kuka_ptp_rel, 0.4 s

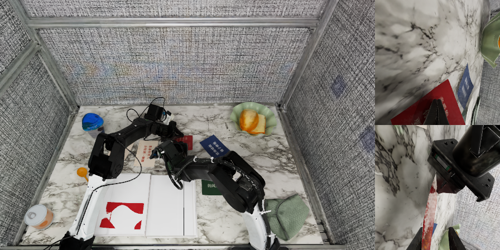R joints 46 119 70 6 40 -60, 427 -23 71, 85 -7 -52, 52 -1 86, 31. L joints -21 151 119 -22 42 -39, 529 -20 21, 17 -78 -60, -2 -61 79, 0. Camera -124 -53 888, 64 0 -77, 0 -100 0

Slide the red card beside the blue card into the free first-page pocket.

R: PTP_REL {A1 -0.18, A2 -0.09, A3 -0.25, A4 0.29, A5 -0.13, A6 -0.16}
R: GRIP(30.0)
L: PTP_REL {A1 -0.01, A2 0.16, A3 0.46, A4 -0.52, A5 -0.05, A6 0.06}
